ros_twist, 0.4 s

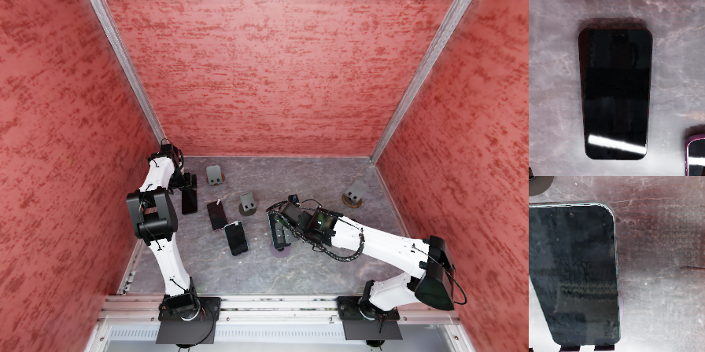R 227 -52 167, 48 10 -87, 19 -98 0, 95. L 437 406 111, 19 4 -98, 23 -97 0, 94. Camera -118 59 877, 64 -1 -77, 0 -100 1

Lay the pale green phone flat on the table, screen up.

right_twist: {linear: {x: -0.006, y: 0.032, z: 0.011}, angular: {x: -0.01, y: -0.02, z: 0.03}}
right_gripper: {position: 0.095}
left_twist: {linear: {x: 0.000, y: 0.000, z: 0.000}, angular: {x: 0.00, y: 0.00, z: 0.00}}
left_gripper: {position: 0.095}
